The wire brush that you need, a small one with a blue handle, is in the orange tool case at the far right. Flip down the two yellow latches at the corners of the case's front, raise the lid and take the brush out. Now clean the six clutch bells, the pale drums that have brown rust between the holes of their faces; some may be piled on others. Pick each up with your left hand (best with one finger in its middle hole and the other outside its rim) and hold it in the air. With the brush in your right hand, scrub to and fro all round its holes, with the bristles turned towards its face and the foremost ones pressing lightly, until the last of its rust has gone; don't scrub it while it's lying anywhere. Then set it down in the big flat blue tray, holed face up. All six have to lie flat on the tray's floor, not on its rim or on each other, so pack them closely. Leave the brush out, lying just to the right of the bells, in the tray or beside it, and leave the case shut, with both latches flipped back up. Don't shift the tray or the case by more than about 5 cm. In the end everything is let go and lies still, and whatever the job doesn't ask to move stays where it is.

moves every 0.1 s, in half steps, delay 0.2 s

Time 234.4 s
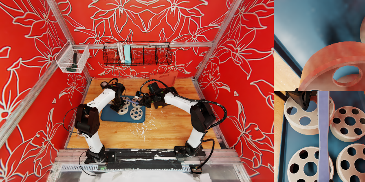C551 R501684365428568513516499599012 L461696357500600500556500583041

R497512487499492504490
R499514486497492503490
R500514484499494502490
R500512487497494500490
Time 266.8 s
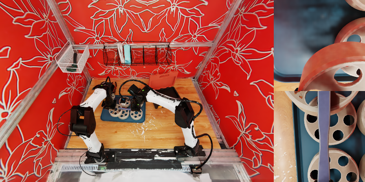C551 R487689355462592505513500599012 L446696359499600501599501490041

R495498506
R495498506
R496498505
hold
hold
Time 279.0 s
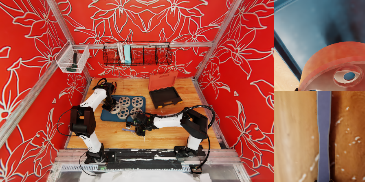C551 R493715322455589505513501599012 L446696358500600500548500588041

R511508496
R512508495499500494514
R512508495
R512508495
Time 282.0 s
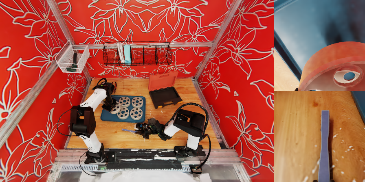C551 R493715321415551511512499599015 L446696358500600500548500588041

R502504501
R502504501
R502504501
R502504501501502498485
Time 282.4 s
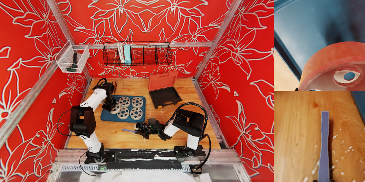C551 R493715321414550511512500599015 L446696358500600500548500588041

R502504501501502498485
R502504501501502498488
R502504501501502498488
R502504501500502497488
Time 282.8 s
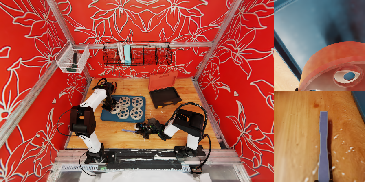C551 R493715321414550510512500599012 L446696358500600500548500588041

R504474501 L500500500500514500490
R507444501499502494490 L502500501500528500490
R507436501 L502500501500530500490
R500412503501498498490 L500500500500538500490
R488392508505496504490 L500500500500542500490
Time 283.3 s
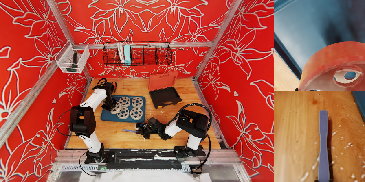C551 R496713321418556511514501599012 L446696358500600500554500584041

R481388513506496508490 L500500500500540500490
R473380530510496510490 L502500501500540500490
R473388540509494508490 L502500501500544500490
R473396542508494506490 L502500501500540500490
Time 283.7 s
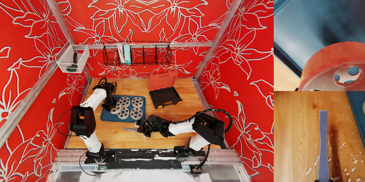C551 R497704322421560511515503599012 L446696358500600500568500573041

R464394550510492510490 L500500500500542500490
R460398555510490513490 L500500500500540500490
R457404558509488515490 L500500500500540500490
R461422541509488515490 L502500501500530500490
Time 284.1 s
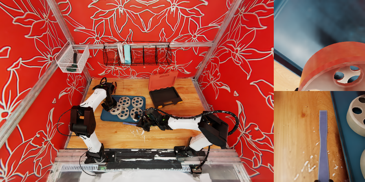C551 R496698329424564512518503598012 L446696358499600500579500561041

R465432530509486515490 L503500500500528500490
R464432525509486515490 L503500500500524500490
R462426531510488516490 L502500501500522500490
R460420532512488520490 L500500500500520500490
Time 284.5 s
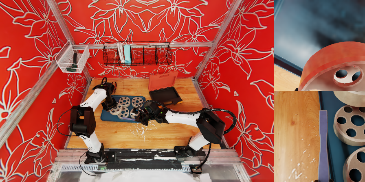C551 R494694336426566511518503598012 L445696359499600500587501550041

R463422526513488521490 L502500501500518500490
R465428523512488520490 L503500500501514498490
R465430520512490520490 L503500500500514497490
R464428522512490520490 L503500500500512497490
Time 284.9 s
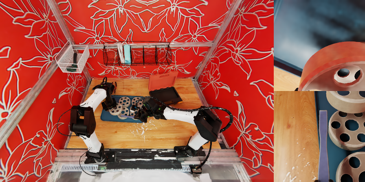C551 R492692341427568510517504598012 L445696359499600500591501542041

R464426522513490521490 L503500500500512497490
R464426522513490521490 L504500501500510497490
R468430517513490521490 L503500500500524497490
R470432511513490521490 L504500501500538497490
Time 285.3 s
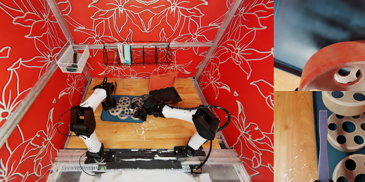C551 R491691343428568510517504598012 L445696359499600500592501538041

R470432509513490521490 L506500499498552499490
R470432509515490523490 L506500499498558499490
R468430510514490524490 L506500499498560499490
R471436510513492521490 L503500500498560499490
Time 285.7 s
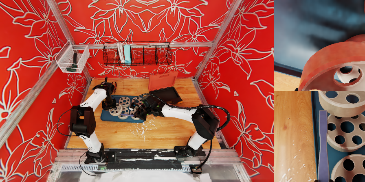C551 R491690343428568509517504598012 L445696359499600500598501520041

R478448508512494517490 L503500500498562499490
R488464505510496513490 L503500500498562499490
R495476503506498508490 L503500500500546497490
R499484502 L504500498500530497490
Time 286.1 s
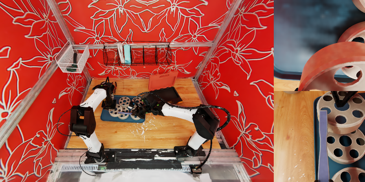C551 R487685344423563509513502599012 L445696359498600501600502496041

R502494501 L504500498500516497490
L506500499500510497490
R503504500 L506500499500506497490
R503504500 L506500499
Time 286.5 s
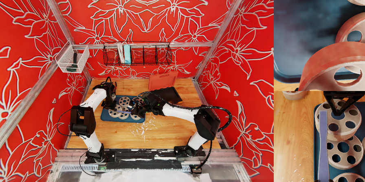C551 R487682345421560510512499599012 L445696359498600501598502482041

R503504500 L504500498
R503504500 L504500498
R503504500 L504500498
R503504500 L504500498
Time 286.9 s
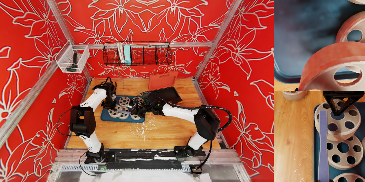C551 R487682345421560510512499599012 L445696359498600501598502479041

R503504500
R503504500
R503504500
R503504500
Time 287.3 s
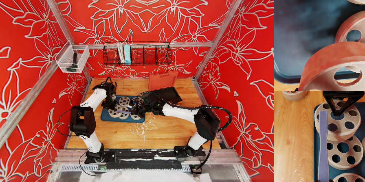C551 R487682345421560510512499599012 L445696359498600501598502479041

R503504500
R503504500
R503504500
R503504500
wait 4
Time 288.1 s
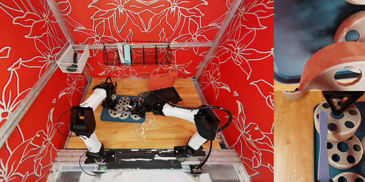C551 R487682345421560510513500599012 L445696359499600501598501479041

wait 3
R507510524500498497490 L500502500499510502490
R512518549498498496490 L500502500499522502490
R515524572498498493490 L498502499499520502490
R509528580498496493490 L498502499499514502490
R481520564496492492490 L498502499499518502490
R455510548495490491490 L498502499499526502490
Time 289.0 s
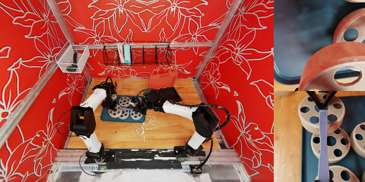C551 R491685356423563514517499599012 L446696359499600501596501473041

R433498528495490491490 L498502499499534502490
R424496510495490488490 L498502499499538502490
R430508481493492486490 L498502499499540502490
R437520466493494484490 L498502499499540502490
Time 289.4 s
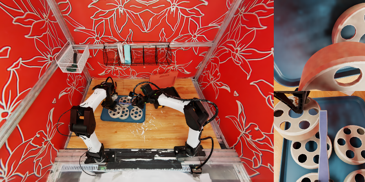C551 R486683364425565513516498599012 L446696359499600501593501464041

R466542466491498482490 L498502499499530502490
R485556480488500483490 L498502499499520502490
R503566505488506483490 L498502499500512500490
R509570520490510481490 L498502499500506500490
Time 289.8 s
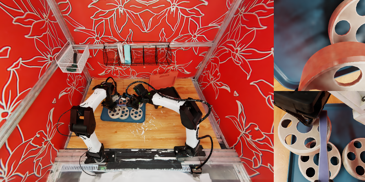C551 R477683360428569510511498599012 L446696359499600501586501450041

R502556523491508485490
R499546523492506488490
R500526497494502495490
R499504470496498502490
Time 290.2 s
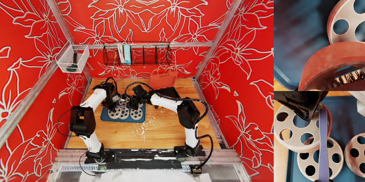C551 R477686361430571509512499599012 L446696359499600502584501446041

R505526491494502495490
R513544521490506487490
R507542526490506487490
R501522498495500493490
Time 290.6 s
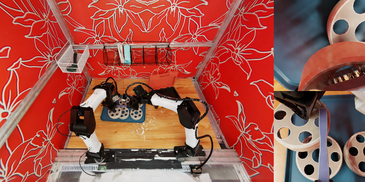C551 R478687361430571510513499599012 L446696359499600502584501446041

R500502466496494502490
R506522484494498495490
R510542513490502487490
R505540519492502488490
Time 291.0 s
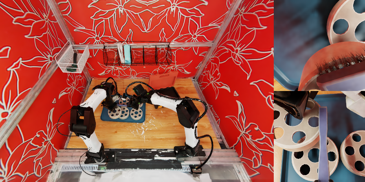C551 R478687363431571511514499599012 L446696359499600501584501446041

R506514499494500492490 L500500500500494500490
R515488476495498496490 L500500500500486500490
R516462459497496500490 L500500500500480500490
R520472460499494504490 L499500502500472500490
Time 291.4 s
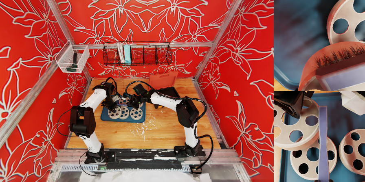C551 R479687364431572510515500599012 L446696359499600501585501447041

R520488472502492510490 L499500502498468499490
R514518480499494504490 L500502500497474500490
R507538485496494499490 L500502500497484500490
R512534505497500495490 L502502501500492500490
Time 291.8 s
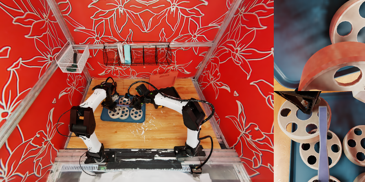C551 R483684359431572510514500599012 L446696359499600502590501457041

R520530519498502493490
R522528523498502493490 L500502503
R521526522498502493490 L500502503
R497514500498496499490 L500502503
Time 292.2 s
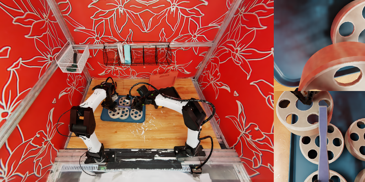C551 R486687360432573510515501599012 L445696358499600501592501461041

R475500480499490504490 L500502503
R490512490497494500490 L500502503
R512526505495498493490
R497514495497494500490
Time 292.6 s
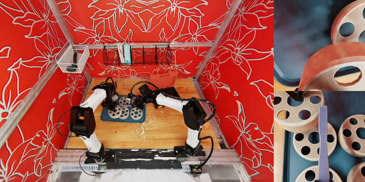C551 R488687362432573511516500599012 L445696359499600501592501462041

R479500478498490506490
R495514488496494499490
R516528506494500492490
R509514492494500495490 L500502500497492500490
R499500479495498496490 L500502500497484500490
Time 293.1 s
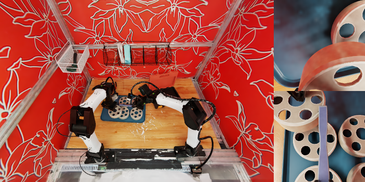C551 R488687362432572511515499599012 L446696359499600502592501462041

R494492469496496499490 L500502500497482500490
R493486468 L500502500497482500490
R488482467 L500502500497484500490
R484480469497496503490 L500502500497486500490
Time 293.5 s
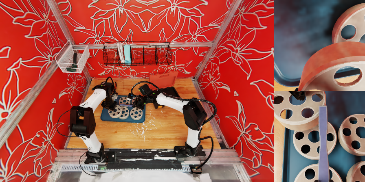C551 R489686361432573511515500599012 L446696359499600502595501468041

R486482473 L500502500497488500490
R489484478 L500502500497490500490
R491496482497498503490 L500502500497482500490
R493508484499496504490 L500502500497472500490
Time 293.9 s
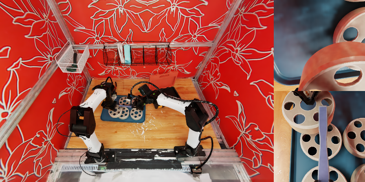C551 R487683358431572510514499599012 L445696359499600502597501474041

R493516484499494507490 L500502500497468500490
R489508488499494507490 L500502500497474500490
R485494493501494508490 L500502500497484500490
R483484496502496510490 L499502502497492500490
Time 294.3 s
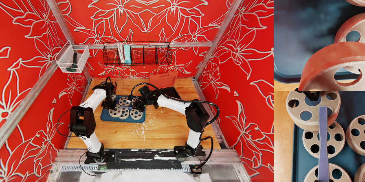C551 R488687357432573509514500599012 L445696359499600501599501486041

R484486494502496507490
R485486493502496507490
R486488491501496506490
R488490493501496506490
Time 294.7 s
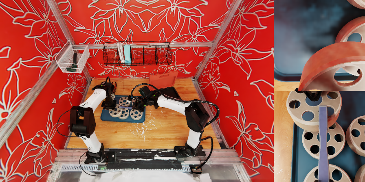C551 R488686357431572510514500599012 L445696359499600501599501489041

R491492492499496504490
R494494495
R497496497
R498498499
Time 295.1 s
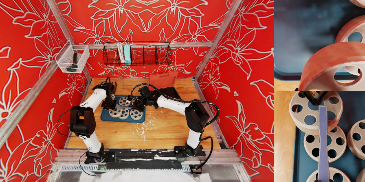C551 R487685357430570509512500599012 L445696359499600500599501490041

hold
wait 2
R503508500497502485490 L501500498500494500490
R507518501495504468490 L500500500500488500490
R519526505494504466490 L500500500500488500490
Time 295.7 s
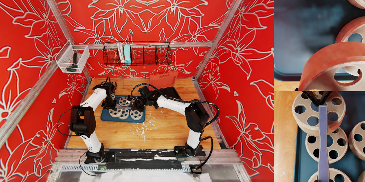C551 R486685356429570508511500599012 L445696359499600500599501490041

R535546508493506468490 L500500500500492500490
R549566507490506471490
R549564507491504477490
R522546508496502486490
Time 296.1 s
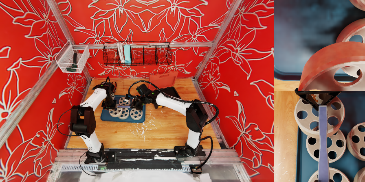C551 R486681356434575509512499599012 L445696359499600500600501494041

R501532506498500493490
R512536505498500490490
R534546510494504485490
R518536507498502490490
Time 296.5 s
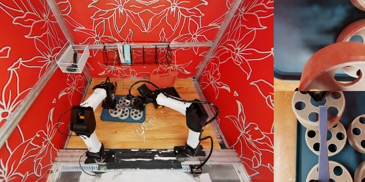C551 R488683356436576508513500599012 L445696359499600500600501495041

R497526503499498494490
R515534504498500490490
R536542509494504485490
R515524497497504487490 L500500500500486500490
R491504482498502490490 L500500500500474500490
R477490478499500494490 L500500500501468498490
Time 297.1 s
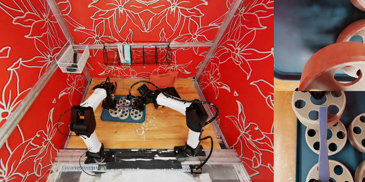C551 R489684356437577508513501599012 L445696359499600500600501496041

R473496486501500498490 L500500500501460498490
R477508499503500503490 L500500500501452498490
R499530514501504496490 L500500500500450500490
R509544520499504492490 L500500500500450500490
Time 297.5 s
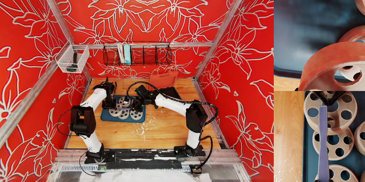C551 R484681352436576507510500599012 L445696359499600500599501514041

R526558509494504485490 L500500500502464501490
R540568499491504480490 L500500500502478501490
R545564493490504481490 L498500499502490501490
R546550494493504484490
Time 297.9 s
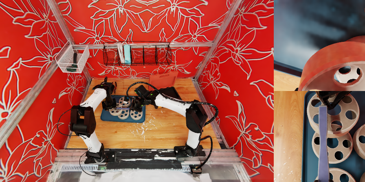C551 R485683352436576506511500599012 L445696359499600500594501533041

R526512509499504494490
R510484519504502501490
R496496527
R482506532
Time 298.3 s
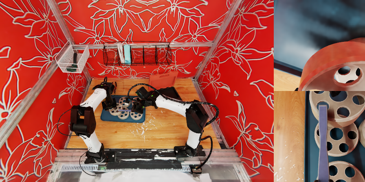C551 R487685351437578505511502599012 L445696359499600500594501535041

R499526520499502492490
R521552507494502482490
R538558498492502481490
R545552493493502484490
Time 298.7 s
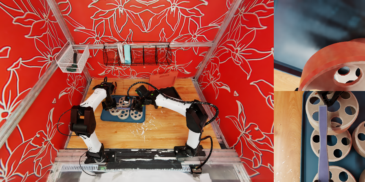C551 R485682353435576507512500599012 L445696359499600500594501535041

R526536500498502490490
R503510513504502498490
R517514504501502493490 L499496502
R536528494496504486490 L499496502
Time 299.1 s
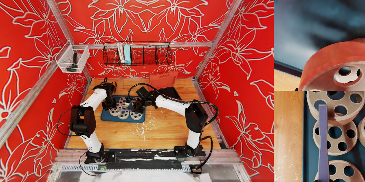C551 R487686352438578505512503599012 L445697359499600500594501535041

R516510490497504487490 L500496500501490498490
R487492484499504489490 L502496501501480498490
R463474488499504492490 L502496501501472498490
R461474491501504493490 L502496501501474498490
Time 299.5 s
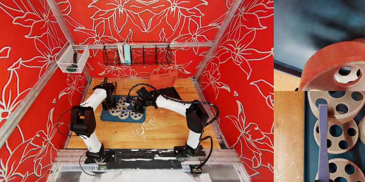C551 R488686351439579505512503599012 L445696359499600500593501537041

R466500500498504493490 L500496500501464498490
R475534508496506489490 L502496501501456498490
R477552512495506488490 L502496501501446498490
R474548512496504489490 L502498501501442498490
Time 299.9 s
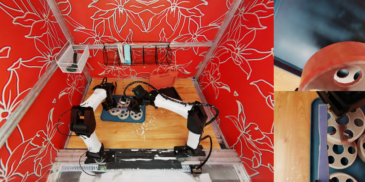C551 R480676349435576507511500599012 L445696358499600500586501551041

R473536520501504493490 L502498501501442498490
R476526529501504496490 L502498501501448498490
R480526530503504497490 L500498500500454500490
R485530531501504496490 L500498500500462500490
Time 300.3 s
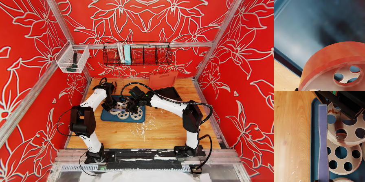C551 R476679349436577506510501599012 L445696358499600500570501572041

R490534531501504496490 L500498500500466500490
R490534534501504496490 L500498500500468500490
R490534534501504496490 L500498500500470500490
R492532532501504496490 L500498500500474500490
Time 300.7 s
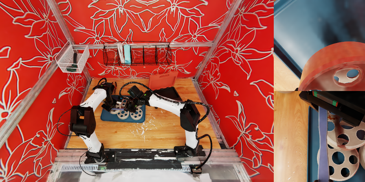C551 R474680351435576506510501599012 L445696358499600500556501583041

R496530527 L500498500500482500490
R499528523501504496490 L500498500500490500490
R499526523501502496490
R502528523499504494490
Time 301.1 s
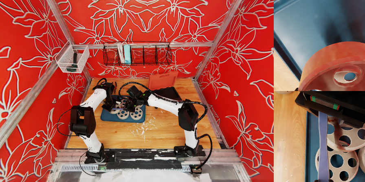C551 R472681352435576507510500599012 L445696358499600500548501588041

R502528523501504493490
R503526518499502494490
R503518513
R503506505
